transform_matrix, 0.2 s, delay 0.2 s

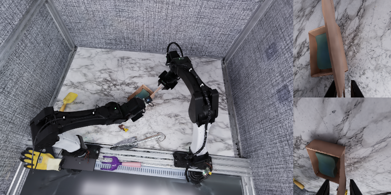R 388 -105 119, 0 36 -93, -54 -78 -31, 28. L 239 11 121, 58 -28 -77, -72 -63 -30, 21. Camera -106 -50 915, 46 3 -89, 9 -100 2
right matrix: 0.842 -0.540 0.003 0.388 -0.504 -0.783 0.365 -0.105 -0.195 -0.309 -0.931 0.119; gripper: 0.028
left matrix: 0.395 -0.716 0.576 0.239 -0.724 -0.628 -0.284 0.011 0.565 -0.305 -0.766 0.121; gripper: 0.021

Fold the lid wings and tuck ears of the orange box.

right matrix: 0.842 -0.540 0.003 0.388 -0.503 -0.783 0.366 -0.106 -0.195 -0.309 -0.931 0.118; gripper: 0.020
left gripper: 0.012
